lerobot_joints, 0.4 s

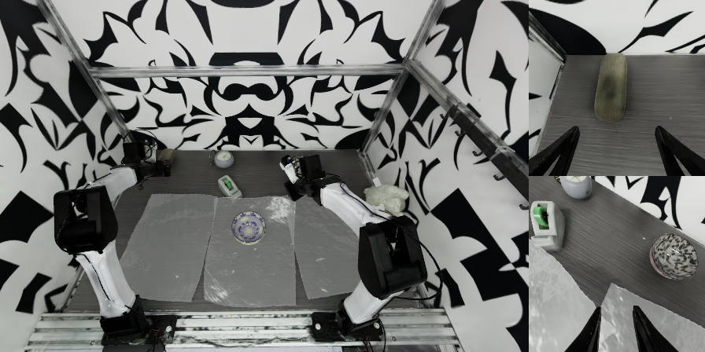R joints 16 98 69 -22 -8 -17, 433 -166 127, 57 29 -77, 54 -83 9, 35. L joints 10 122 89 -10 1 7, 569 387 89, 71 9 -70, 5 -100 -8, 88. Camera -55 -56 800, 62 -1 -78, -1 -100 0
{"right_j1.pos": 15.5, "right_j2.pos": 98.2, "right_j3.pos": 69.3, "right_j4.pos": -22.1, "right_j5.pos": -7.5, "right_j6.pos": -17.0, "right_grip.pos": 40, "left_j1.pos": 9.6, "left_j2.pos": 122.1, "left_j3.pos": 89.3, "left_j4.pos": -10.1, "left_j5.pos": 1.0, "left_j6.pos": 6.9, "left_grip.pos": 99}

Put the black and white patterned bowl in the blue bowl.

{"right_j1.pos": 8.1, "right_j2.pos": 108.0, "right_j3.pos": 81.0, "right_j4.pos": -25.7, "right_j5.pos": -11.3, "right_j6.pos": -10.5, "right_grip.pos": 40, "left_j1.pos": 9.5, "left_j2.pos": 121.5, "left_j3.pos": 88.9, "left_j4.pos": -10.0, "left_j5.pos": 1.3, "left_j6.pos": 7.1, "left_grip.pos": 100}
